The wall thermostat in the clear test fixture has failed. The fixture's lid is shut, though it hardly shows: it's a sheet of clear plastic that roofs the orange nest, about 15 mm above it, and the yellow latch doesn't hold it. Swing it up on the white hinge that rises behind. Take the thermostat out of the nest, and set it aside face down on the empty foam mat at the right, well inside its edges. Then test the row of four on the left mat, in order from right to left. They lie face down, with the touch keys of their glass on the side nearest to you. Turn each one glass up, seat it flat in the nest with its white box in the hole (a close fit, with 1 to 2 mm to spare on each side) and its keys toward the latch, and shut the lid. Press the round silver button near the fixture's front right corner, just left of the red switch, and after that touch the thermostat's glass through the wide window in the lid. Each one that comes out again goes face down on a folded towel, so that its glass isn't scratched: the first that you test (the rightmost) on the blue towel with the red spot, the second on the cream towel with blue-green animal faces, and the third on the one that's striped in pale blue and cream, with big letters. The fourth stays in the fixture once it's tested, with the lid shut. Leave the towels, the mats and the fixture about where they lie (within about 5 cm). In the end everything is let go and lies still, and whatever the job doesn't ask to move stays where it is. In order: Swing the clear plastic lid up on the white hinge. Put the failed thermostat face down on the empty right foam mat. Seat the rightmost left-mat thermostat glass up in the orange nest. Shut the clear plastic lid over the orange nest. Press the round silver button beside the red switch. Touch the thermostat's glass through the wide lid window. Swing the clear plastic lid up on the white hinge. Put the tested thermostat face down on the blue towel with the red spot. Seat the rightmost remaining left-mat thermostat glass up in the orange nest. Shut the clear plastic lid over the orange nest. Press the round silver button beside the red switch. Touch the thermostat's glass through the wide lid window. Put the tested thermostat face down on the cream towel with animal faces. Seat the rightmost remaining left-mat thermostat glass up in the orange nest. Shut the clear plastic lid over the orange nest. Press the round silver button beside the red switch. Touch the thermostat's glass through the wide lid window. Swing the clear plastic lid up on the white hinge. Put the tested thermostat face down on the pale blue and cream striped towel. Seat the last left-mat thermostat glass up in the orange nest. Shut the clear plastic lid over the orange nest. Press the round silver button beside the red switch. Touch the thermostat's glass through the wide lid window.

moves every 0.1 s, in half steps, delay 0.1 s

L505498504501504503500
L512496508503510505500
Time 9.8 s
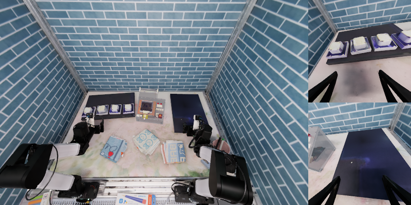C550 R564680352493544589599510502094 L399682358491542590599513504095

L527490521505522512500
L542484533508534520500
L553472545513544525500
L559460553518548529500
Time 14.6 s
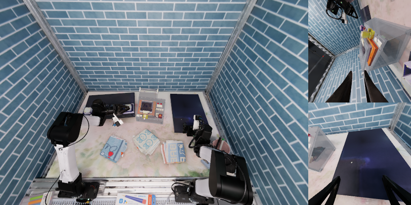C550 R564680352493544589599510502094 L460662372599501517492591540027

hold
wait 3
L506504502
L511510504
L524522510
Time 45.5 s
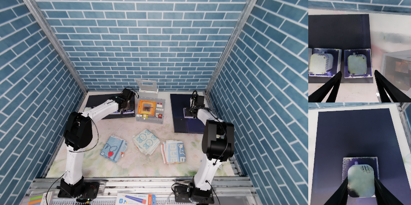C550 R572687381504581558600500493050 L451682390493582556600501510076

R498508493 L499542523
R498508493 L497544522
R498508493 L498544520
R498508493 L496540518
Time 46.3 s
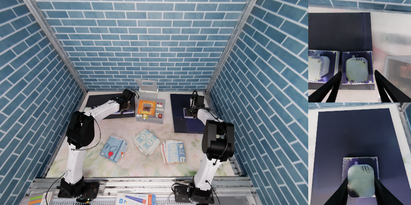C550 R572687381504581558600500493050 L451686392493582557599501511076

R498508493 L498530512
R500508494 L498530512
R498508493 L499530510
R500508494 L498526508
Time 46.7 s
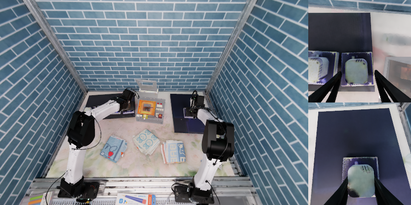C550 R572687381504581558600500493050 L451687393493582557599501511076

R498508493 L499518502
R500508494 L501504503
R500508494 L502496501
R500508494
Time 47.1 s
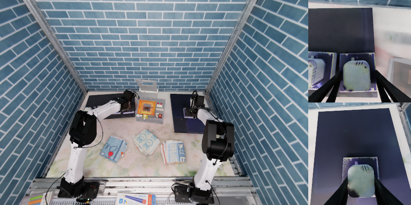C550 R572687381504581558600500493050 L450689394493583556599501511076

R498508493
R500508494
R500508494497498501524 L501500498500500500460
R500508494497498501524 L499500497500500500460
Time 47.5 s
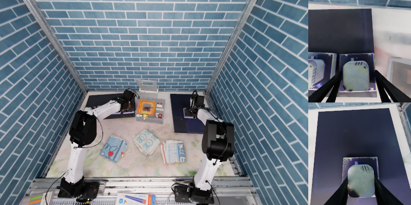C550 R572687380504582557600500493052 L450689394492583556599502511057

R499506496497498501522 L501500498500500500460
R498498506 L503500497501500498460
R496500505 L503500497501500498460
R496498505 L503500499501500498460
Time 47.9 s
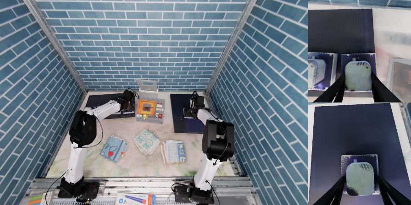C550 R572688379505583556600499493073 L450689394492583556599502511052

R496498505 L503500499
R496498505
R496498505
R497480510506498502500 L502482501503500497490
R498462514510498501500 L503464503506500496490
R496428511510498501500 L503436499506500496490
R494394511510496503500 L504408495506500496490
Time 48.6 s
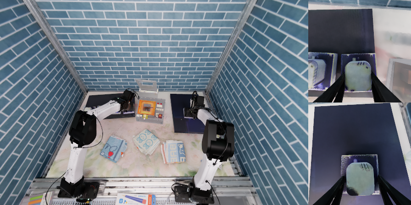C550 R572688379505583555600499493073 L450689394493583556599502511052

R477366501512494514520 L503388484508502488490
R465342499521492526520 L500372479511502478490
R475342517531496521511 L500384487514500482490
R491352539540498513500 L500412494513500487490
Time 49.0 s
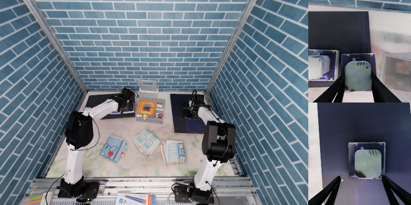C550 R566684371494590543600509496093 L451679390500583556600495507052

R487352540542500520500 L497438491511500480490
R474348529541498530500 L495450477507502471490
R483352534543500524500 L493448483509500473490
R498356546546502515500 L501432504516498478490
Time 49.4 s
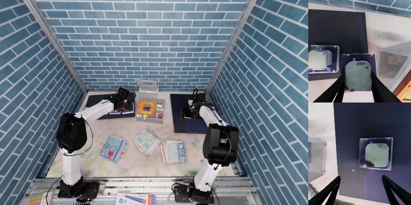C550 R560679368483589542598520497093 L450679384507585552599488507052

R503362549547502511500 L511422518522498478490
R490354539544500521500 L510422501520502471490
R493358540544502519500 L507432498517500474490
R502360545546502513500 L503434505517498480490
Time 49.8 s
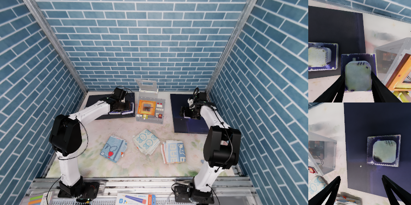C550 R556675366474587541596529498093 L450676382516583554597478505052

R491352539546502519500 L506424506519500473490
R497362541546502515500 L506432506518500476490
R498360539545502517500 L504434501516500476490
R483352534547500524500 L506420500519502466490
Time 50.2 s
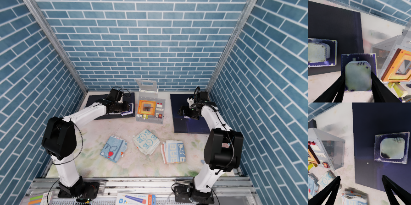C550 R553671364467585542593537499093 L450674381522580556596471504052

R488362536546502521500 L508426502520500471490
R474354529546500527500 L507420492520502464490
R478362529544500525500 L510418501521502467490
R460366521542498533500 L511416491521504461490
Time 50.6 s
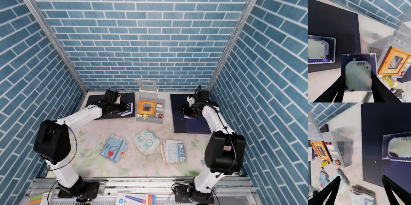C550 R548665363457579544588548500093 L450671377532576557591459503052

R445368514540496538500 L511408487522506452490
R449378515539496534500 L511412491521506456490
R437378519542496539500 L516408490521506454490
R430378521545496542500 L520404490524508451490
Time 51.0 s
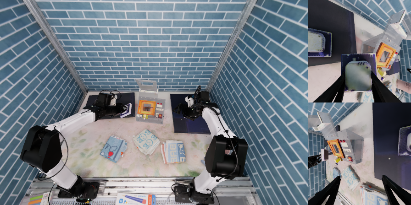C550 R539661360444571543578562499093 L449666373545568558583444501052

R438382524545496538500 L521412488522508457490
R431378526548496539500 L521410486523508455490
R427376529549496543500 L525404487524508451490
R434380527548496539500 L525410489523508455490
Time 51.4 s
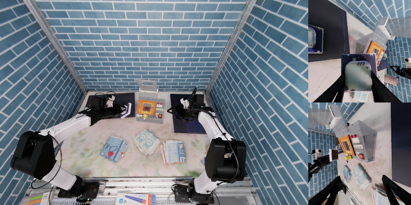C550 R527660357432560541566575498093 L451663368558557558571429498052

R430374528550496541500 L527406488524508453490
R428370527552496546500 L530402486527508450490
R435370525552498542500 L528408486526508454490
R429364523553496545500 L530404485526508452490
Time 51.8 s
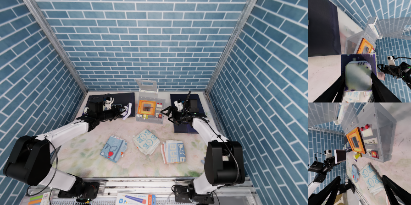C550 R515661354422548540551586498093 L454660363569544558556417496052

R456360532554498534500 L524408497525506462490
R448358525555498539500 L528406492526508460490
R468362527553500532500 L522410497525506468490
R468370521551498529500 L521416494524506470490
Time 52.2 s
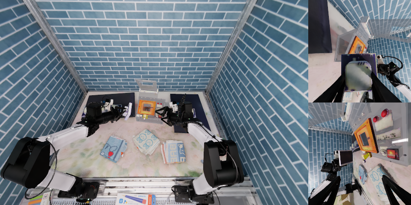C550 R506659354416536541539592500093 L456657361575531558543410494052

R455368517549498537500 L527414488524506464490
R436370511548496545500 L535410478527508456490
R434378508547496545500 L537412476526510458490
R436380511547498545500 L537408476527510456490
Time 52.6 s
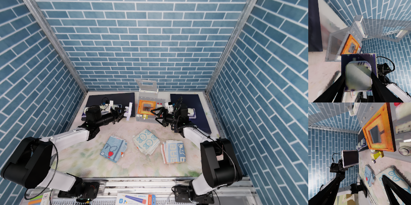C550 R496657352411523539526597502093 L460654358580519557529405491052

R444374516548500545500 L533408481527508456490
R451370516549502543500 L531422483524506457490
R460372514548504539500 L526432483521506463490
R472374516546506532500 L519434487519504468490
